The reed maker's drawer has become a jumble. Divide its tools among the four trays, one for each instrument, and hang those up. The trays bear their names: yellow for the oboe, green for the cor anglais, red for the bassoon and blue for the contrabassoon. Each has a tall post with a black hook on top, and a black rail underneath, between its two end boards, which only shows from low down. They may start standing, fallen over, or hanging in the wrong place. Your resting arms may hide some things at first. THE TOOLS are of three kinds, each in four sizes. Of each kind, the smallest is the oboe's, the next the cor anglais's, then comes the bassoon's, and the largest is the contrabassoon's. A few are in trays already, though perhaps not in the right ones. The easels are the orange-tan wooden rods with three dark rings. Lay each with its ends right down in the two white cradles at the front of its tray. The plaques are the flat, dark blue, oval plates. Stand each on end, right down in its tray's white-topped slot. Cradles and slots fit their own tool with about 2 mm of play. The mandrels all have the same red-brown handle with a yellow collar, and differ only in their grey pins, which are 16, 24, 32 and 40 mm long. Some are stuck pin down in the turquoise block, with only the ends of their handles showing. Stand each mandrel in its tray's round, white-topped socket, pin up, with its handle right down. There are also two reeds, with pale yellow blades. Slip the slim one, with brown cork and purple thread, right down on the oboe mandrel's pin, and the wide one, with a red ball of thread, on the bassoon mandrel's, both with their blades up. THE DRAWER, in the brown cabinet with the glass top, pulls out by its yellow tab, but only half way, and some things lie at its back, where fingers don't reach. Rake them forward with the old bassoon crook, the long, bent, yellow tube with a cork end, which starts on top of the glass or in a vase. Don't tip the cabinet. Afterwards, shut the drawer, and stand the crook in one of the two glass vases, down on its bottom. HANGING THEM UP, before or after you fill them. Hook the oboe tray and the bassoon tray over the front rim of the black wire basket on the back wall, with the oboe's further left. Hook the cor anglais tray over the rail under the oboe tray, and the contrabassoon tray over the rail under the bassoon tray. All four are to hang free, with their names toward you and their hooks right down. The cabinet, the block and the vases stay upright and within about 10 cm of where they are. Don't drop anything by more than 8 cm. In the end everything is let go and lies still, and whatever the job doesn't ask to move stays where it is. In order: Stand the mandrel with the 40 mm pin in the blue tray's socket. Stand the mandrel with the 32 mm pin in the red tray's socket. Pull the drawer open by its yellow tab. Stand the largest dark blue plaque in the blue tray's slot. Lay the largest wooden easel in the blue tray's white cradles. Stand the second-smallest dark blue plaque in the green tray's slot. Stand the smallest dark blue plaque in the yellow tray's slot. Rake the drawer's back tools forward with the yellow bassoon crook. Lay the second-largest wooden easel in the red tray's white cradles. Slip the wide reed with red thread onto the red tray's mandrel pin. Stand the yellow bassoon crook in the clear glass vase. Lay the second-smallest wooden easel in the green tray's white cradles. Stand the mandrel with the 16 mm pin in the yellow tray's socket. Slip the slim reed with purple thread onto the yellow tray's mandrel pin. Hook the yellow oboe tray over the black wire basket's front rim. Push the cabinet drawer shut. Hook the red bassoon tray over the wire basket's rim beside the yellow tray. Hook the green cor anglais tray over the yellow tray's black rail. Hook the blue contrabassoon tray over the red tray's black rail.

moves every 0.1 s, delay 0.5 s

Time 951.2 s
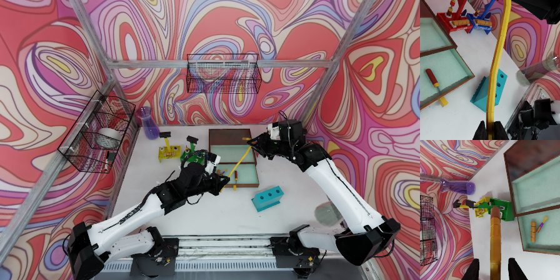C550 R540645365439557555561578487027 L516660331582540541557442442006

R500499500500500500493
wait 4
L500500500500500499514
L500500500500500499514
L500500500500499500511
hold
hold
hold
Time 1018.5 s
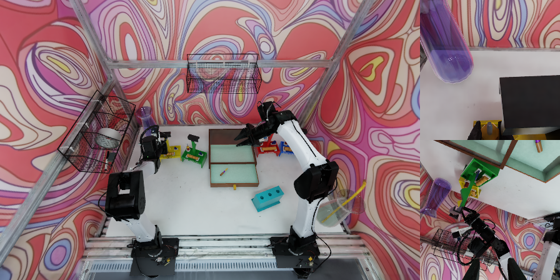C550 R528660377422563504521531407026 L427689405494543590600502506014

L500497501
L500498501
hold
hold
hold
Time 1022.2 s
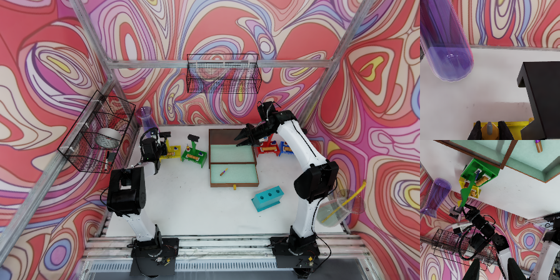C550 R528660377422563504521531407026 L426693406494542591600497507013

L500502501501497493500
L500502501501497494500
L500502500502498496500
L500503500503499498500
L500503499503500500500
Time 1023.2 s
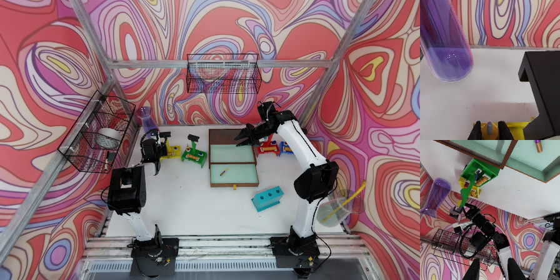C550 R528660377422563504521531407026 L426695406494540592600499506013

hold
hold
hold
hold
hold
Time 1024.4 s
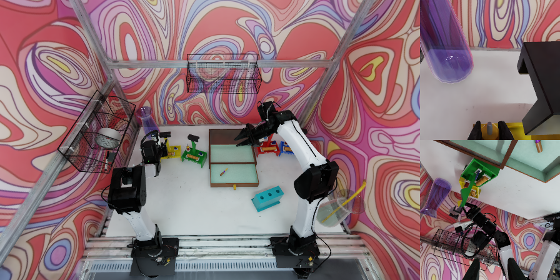C550 R528660377422563504521531407026 L426695406494536593600499506013

L500504502
L500502502
hold
L500497501501500500518
L500497501501500500518
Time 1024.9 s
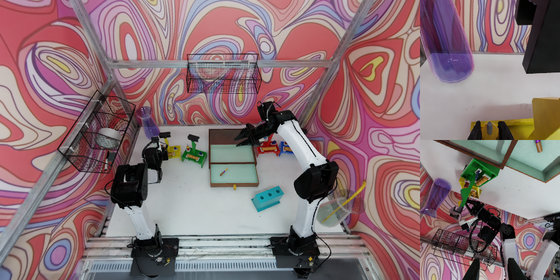C550 R528660377422563504521531407026 L426699404494527596600499507013

L500497501501500500512
L500497501
L500498500
hold
L501493494
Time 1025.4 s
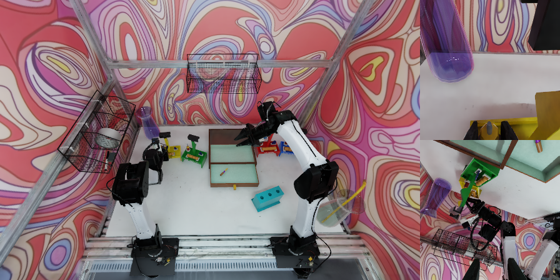C550 R528660377422563504521531407026 L426700405494526596600499507030

L501486489
L502485484
L502482484
L501486485
L501493487
L501495488
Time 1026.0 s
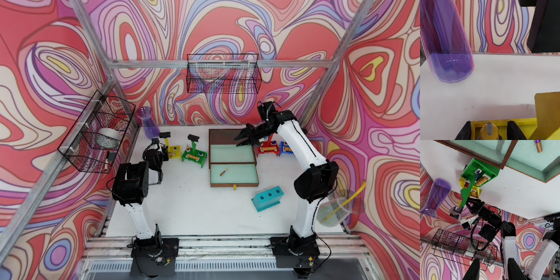C550 R528660377422563504521531407026 L426700403494526596600499507031

L501495489
L501493489
L501493489
L500494492
L500496495
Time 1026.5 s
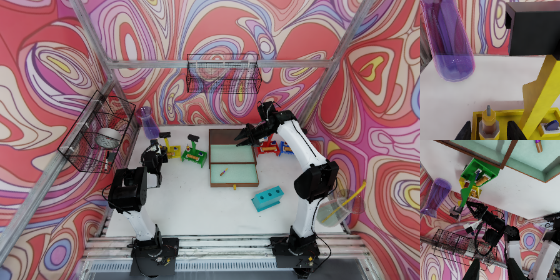C550 R528660377422563504521531407026 L426696398494525597600499507031

L500497497
L500498497
L500498497
L500498497
L500498497
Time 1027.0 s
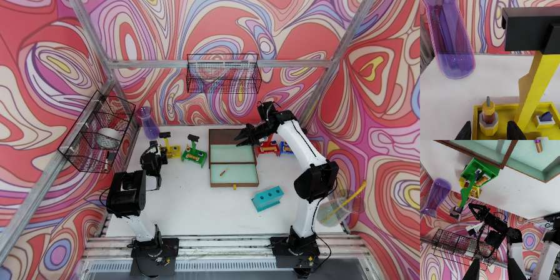C550 R528660377422563504521531407026 L427695396494525597600499507031

L500498498
hold
hold
hold
hold
hold
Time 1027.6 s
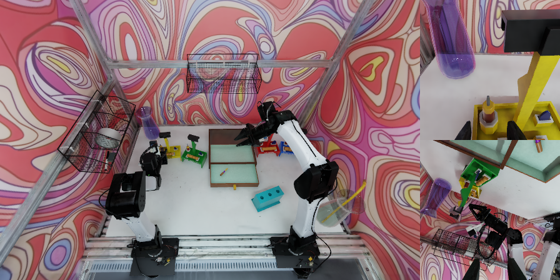C550 R528660377422563504521531407026 L427694395494525597600499507031

hold
R508500502506499495508 L511499491494503503494
R515499505511499491508 L523498481489506505494
R517499505512498490500 L525498480488507506500
R520497504514498488500 L533501480485508508500
R521496502515497487500 L537511480481508509500
R520496501515497487500 L535514481480508509500
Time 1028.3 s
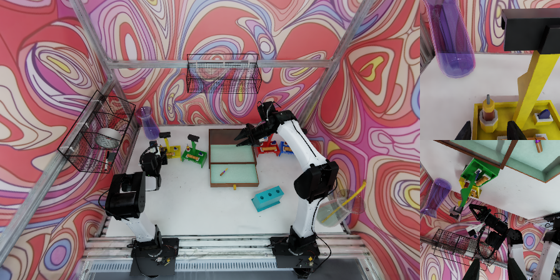C550 R528660377423563504521531407029 L427695395494527596600499507028

R521493499516497487500 L536507484481508509500
R522493499517497487500 L535502486482507510500
R521495499517497487500 L537502486483507510500
R521498501517497487500 L539502485482507510500
R520499504517497487500 L537503484481506510500
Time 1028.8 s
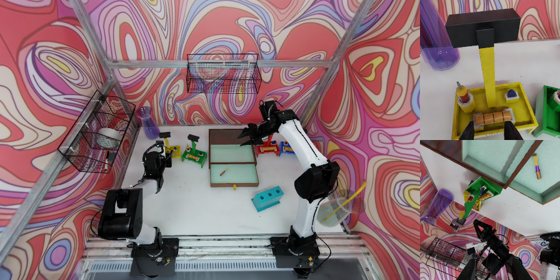C550 R534663381431572512527540413034 L440691386503540592600505495025

R520499505517497487500 L537502485482506510500
R520498505518496487500 L538503485482506510500
R520498505519496487500 L538507485480506510500
R519497505519496487500 L537511485480505510500
R519497506520497486500 L537513485479505510500
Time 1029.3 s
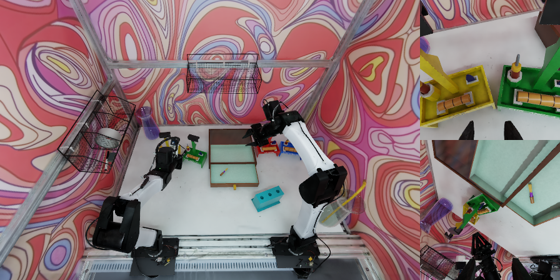C550 R542663381443579523538549422034 L458688381510558581597512480025

R519498507521497486500 L537513484479505511500
R517498507520497487500 L535512485480505510500
R517497509520497486500 L535512485480505511500
R517497510521497486500 L535514484479506511500
R516497509520497487500 L532514485481505511500
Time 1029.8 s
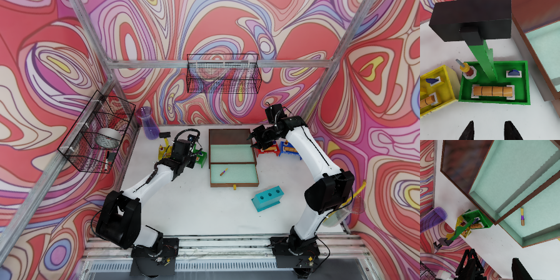C550 R548666382454582534548555432034 L475686378513573567593515466025

R518497509521497486500 L532517483479506511500
R518496511523496485500 L533519481478507511500
R515495510521497487500 L528517483480507510500
R517495512522497486500 L529522481478508510500
R518495514524497485500 L530526478475509511500
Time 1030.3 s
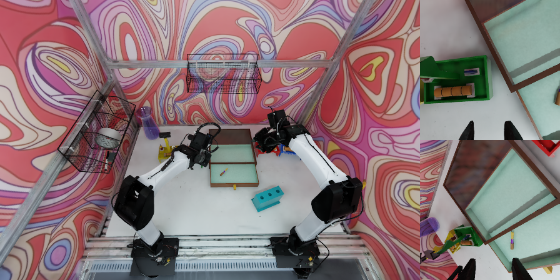C550 R554669383464582545558557442034 L491686376512585552588515456025

R515494512520498487500 L524523482480507509500
R516493513522498486500 L521530478477508510500
R517493515524497485500 L518534475474509512500
R520497514526497483500 L518541479472511511500
R521496516528497482500 L513552476470512512500
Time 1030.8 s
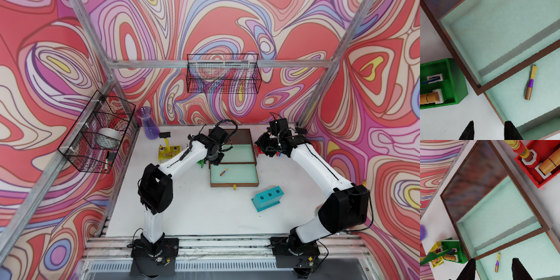C550 R560674384475577559571556457034 L506689375508594532582512444025

R516488516524498486500 L501544471474510512500
R516485517525498486500 L496528474482508509500
R517484519527497485500 L493512476488506507500
R520490518528497483500 L495504482492505504500
R521492519529497481500 L497504486494504504500
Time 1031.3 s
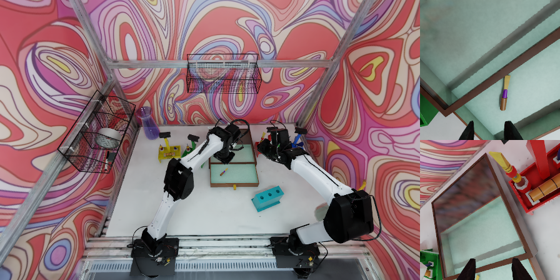C550 R565680386484569570581550470034 L515699375504599511577504437025

R520489522530497481500 L498504488495504503500
R519490524531497481500 L499504490496503503500
R519491524530497481500 L500505493497502502500
R519489523530497481500 L500505497
R517484523530496482500 L500505499
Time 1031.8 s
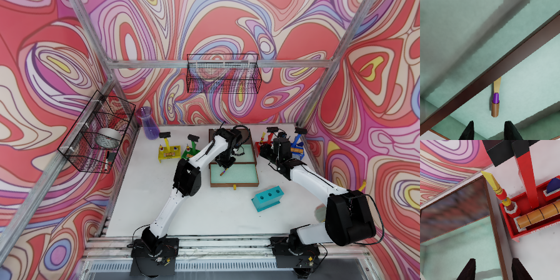C550 R573685391491553585591538485034 L514705370498600498574500433025

R513480521529495484500 L500505501
R509478516526495486500 L500503501
R505477512523495488500
R503478509520496490500
R502482506517496491500
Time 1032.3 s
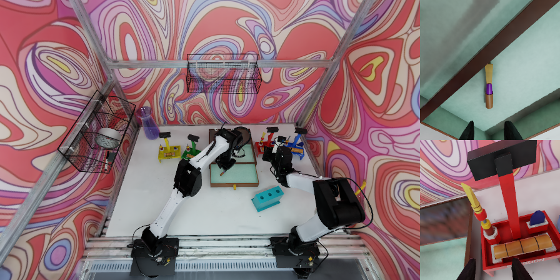C550 R581691399498532595598519495034 L514705368496600495573499431025

R502485505515497493500
R502486505514497493500
R502486506513497494500
R501485505512497494500
R500483504510498496500
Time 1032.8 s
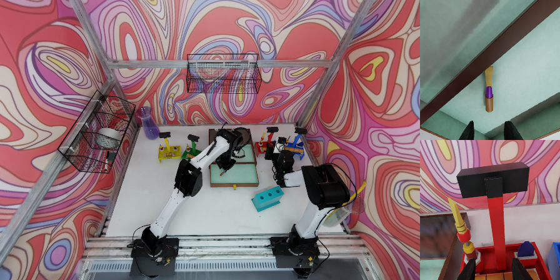C550 R585690404498515599600507501034 L514706368496600495573499431025

R498483502508498497500
R498485501507498498500
R498488501506499499500
R499489500505499499500
R499492500504499499500
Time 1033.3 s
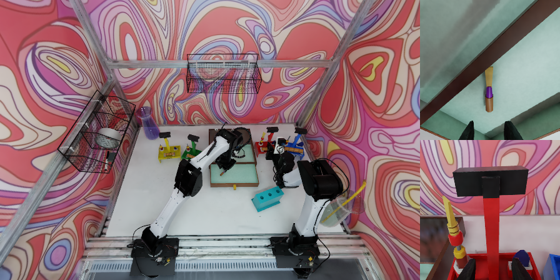C550 R586690405497509600600501503034 L514705368496600495573499431025

R499495500
R499497500
hold
hold
hold
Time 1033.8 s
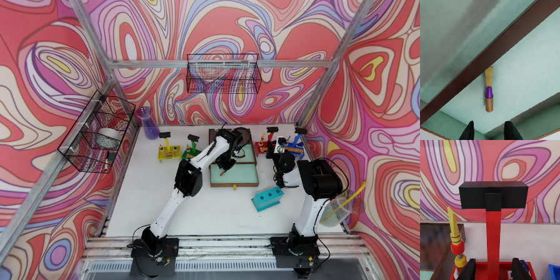C550 R586687406496504600600500504034 L514705368496600495573499431025

hold
L499508499
L498514499
L498518498
L502508502502499498500
L505499505505499496500
L505492506505499495500
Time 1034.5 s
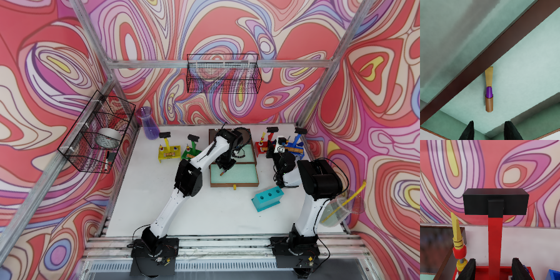C550 R585686406495502600600499505034 L514706368496600495573499431025

L503494504504499496500
L503496503504500497500
L503499503504500497500
L503502503503500497500
L503501503503500497500
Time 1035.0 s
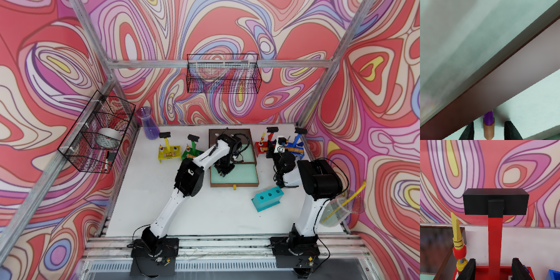C550 R585686406495502600600499505034 L513715366493599491573499431025

L502501503502500498500
L502501502
L502501502
L502501502
L502501502
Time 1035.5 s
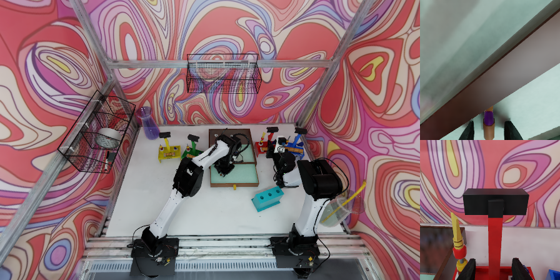C550 R585686406495502600600499505034 L513715366494600492573499431025

L502501502
L502501502
L501501502
L502501501
L502501501
L502501501
L501501501
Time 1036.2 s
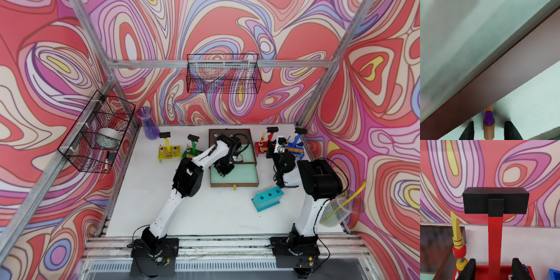C550 R585687406495503600600499505034 L513715366494600493573499431025

L501501501501499499481
L501501501501500499481
L500501501500500500492
L499497499
L499498499
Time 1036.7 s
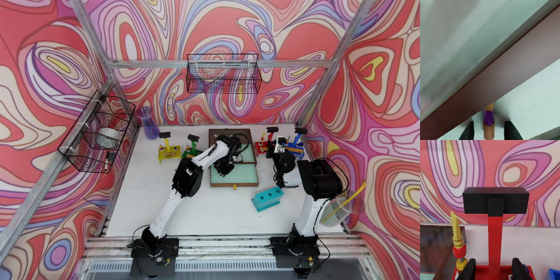C550 R585687406495503600600499505034 L513715366495600493573499431025

L499498499
L499498499
L499498499
L499498499
L500498499
L500498499
L499498499
L498499498
L497500497
L497500496
L497501497
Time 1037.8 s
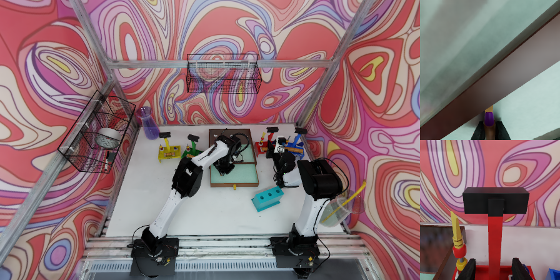C550 R585687406495503600600499505034 L514715368497600495573499431009

L497501497
L498501498
hold
hold
hold
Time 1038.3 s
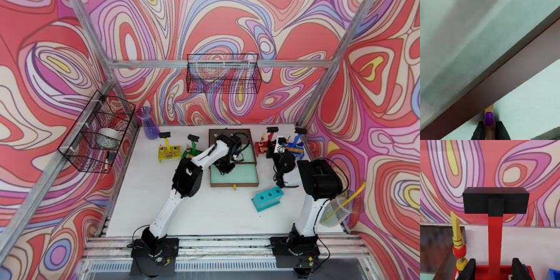C550 R585687406495503600600499505034 L514714368497600495573499431009

hold
L500495499
L500490499
L500474499
L500460500
L490460502505498498500
L477468501508497497500
L464473501512496495500
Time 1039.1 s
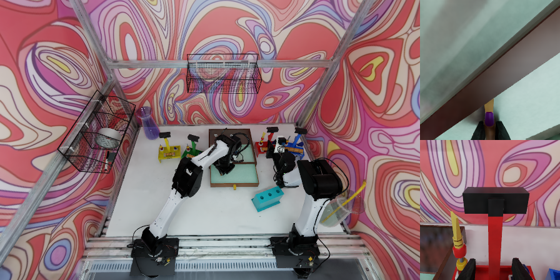C550 R585687406495503600600499505034 L514713367496600494573499431009

L462461515522494489500
L466452527530494484500
L469452531533495484500
L480463529528497487500
L479470527527497488500
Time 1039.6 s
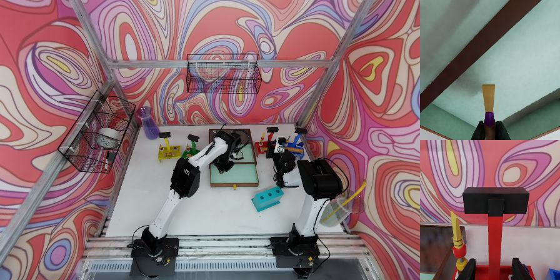C550 R585687406495503600600499505034 L508707363495600492574499432009

L475472525527497488500
L476474521524497490500
L474466524527496488500
L474464526530496487500
L477471521526497490500
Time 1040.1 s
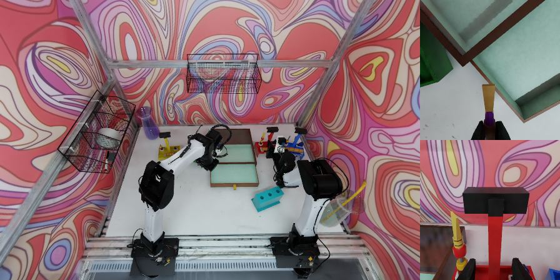C550 R585687406495503600600499505034 L493696367508598517579504439009

L474468522527497489500
L474467524530497488500
L477471520525498490500
L475468521527498489500
L475465524530498488500
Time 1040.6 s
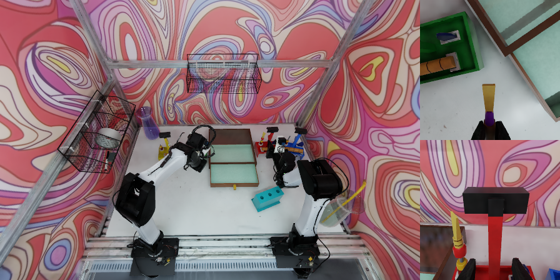C550 R585687406495503600600499505034 L479693368515592537584508446009

L479470519526499490500
L476467520528498489500
L475463524532499488500
L478467519528499490500
L475464521530499491500
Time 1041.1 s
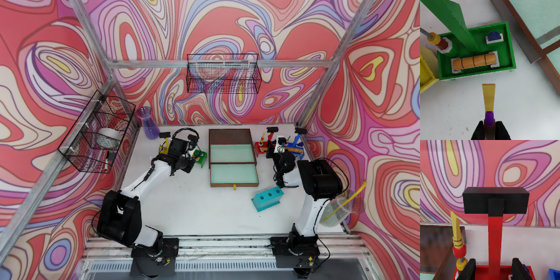C550 R585687406495503600600499505034 L467691371521580556588509454009

L475460524533500490500
L479463520529500492500
L475462521530499492500
L474458523533500492500
L479462519529500494500
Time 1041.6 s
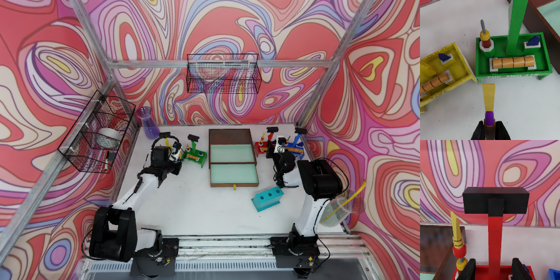C550 R585687406495503600600499505034 L454690374524566572592508462009

L476466519529499494500
L476464521530499493500
L469465523532498491500
L466463524533497491500
L468457526536497492500
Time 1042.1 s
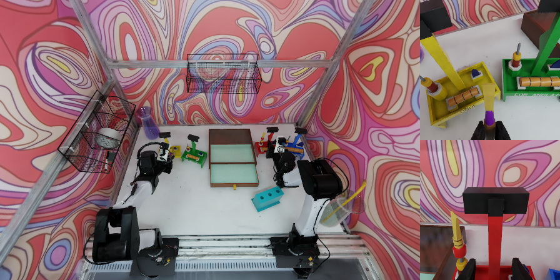C550 R585687406495503600600499505034 L441689380525544586595505470009

L471453525536498493500
L480451517532499496500
L492451519526500500500
L501453520521501503500
L504463521515501503500
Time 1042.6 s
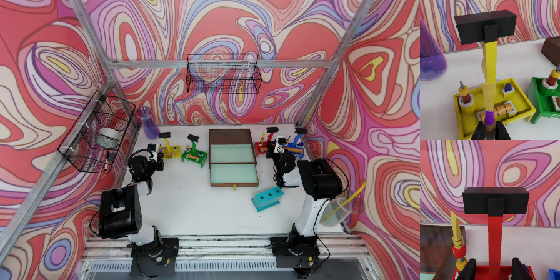C550 R585687406495503600600499505034 L429691388522524594597499477009

L505475517510501502500
L504481513508500502500
L502484510506499502500
L502486509505499502500
L502488508505499502500
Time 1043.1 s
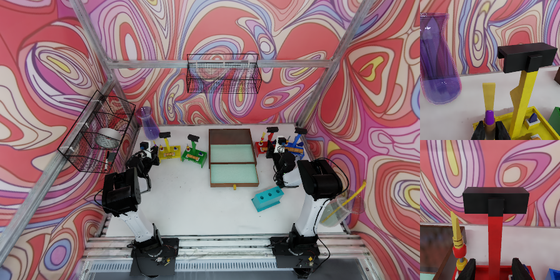C550 R585687406495503600600499505034 L424686396521506598598498479009

L501489509504499502500
L501491509504499502500
L500489508505499502500
L500486505506499503500
L500485503506499503500
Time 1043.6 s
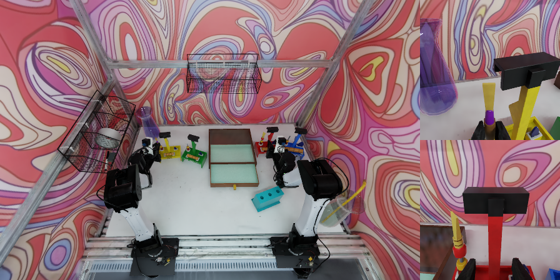C550 R585687406495503600600499505034 L426686400523506597597498477009

L500482502506499503500
L500482503507499503500
L500481503507499503500
L500481502507499503500
L500483501506499503500
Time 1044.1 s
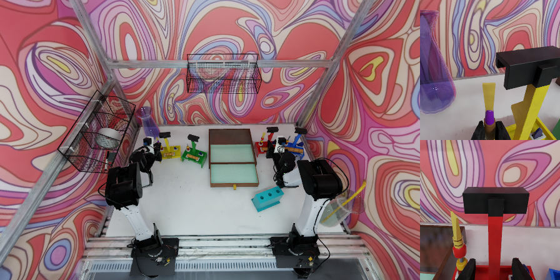C550 R585687406495503600600499505034 L426689402523509597597496477009

L500486500505499502500
L500488500504500501500
L500490500503500501500
L501493499
L501496500
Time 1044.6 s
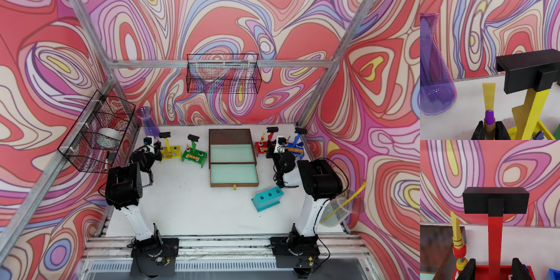C550 R585687406495503600600499505034 L426687402522507597598499478009

hold
hold
L500502500
L500502500
L500502500
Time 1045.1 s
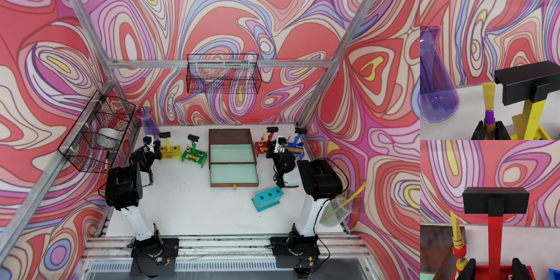C550 R585687406495503600600499505034 L426684402522503598598501478009

L500502500
L500502500
L500502500
L500502500
L500502500
L500504502498499500500
L500507504
L499508503498499499500
L499511502
L498514501497499499500
L499516501497499499500
L499515500497499499500
L499515500497499499500
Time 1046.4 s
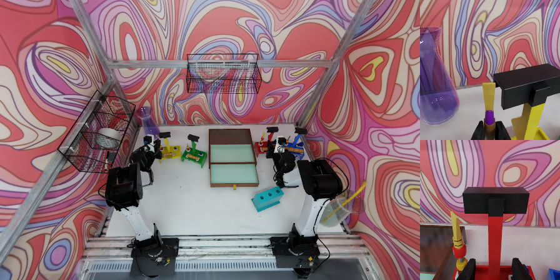C550 R585687406495503600600499505034 L426684403521503598598501479009

L499513500
L500513500497500499500
L500513500
L500513500
L500512500
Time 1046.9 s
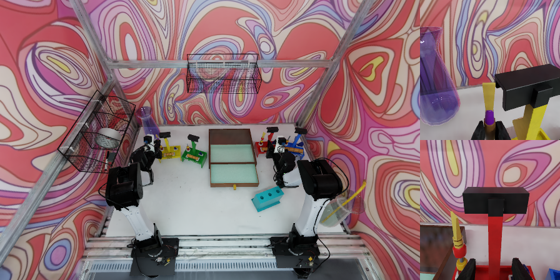C550 R585687406495503600600499505034 L426684403520504598598501479009

L500508500
L500503499
hold
hold
hold
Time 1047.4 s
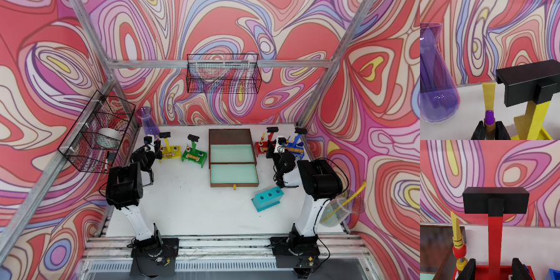C550 R585687406495503600600499505034 L426687403520506598598500480009

L500502499
L500503499
L500505499
L500506499
L500506499
L500505499
L500504499
L500504499
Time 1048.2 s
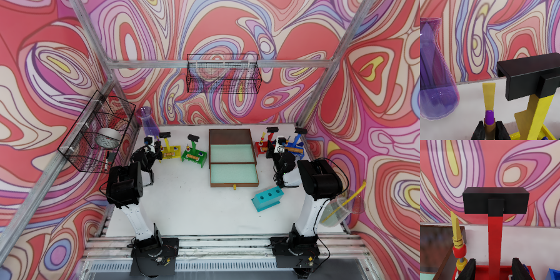C550 R585687406495503600600499505034 L426688403520506598598500480009

L500504499
L500504499
L500506499
L500507499
L500506499
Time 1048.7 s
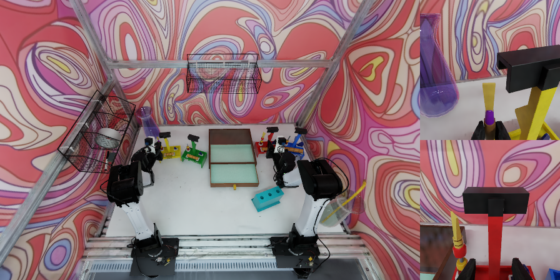C550 R585687406495503600600499505034 L426689403520506598598500480009

L500504499
hold
hold
hold
hold
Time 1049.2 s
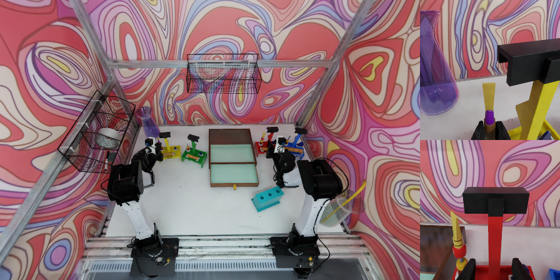C550 R585687406495503600600499505034 L426691403520506598598500480009

hold
hold
hold
hold
L500503500
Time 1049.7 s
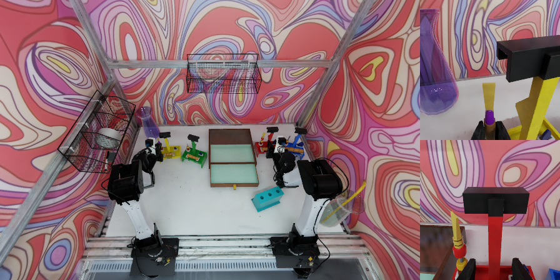C550 R585687406495503600600499505034 L426692403520506598598500480009

L500507500
L500507500
L500504500
L500499500501500500511
L500499500500500500511
L500499500500500500508
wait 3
L499495494
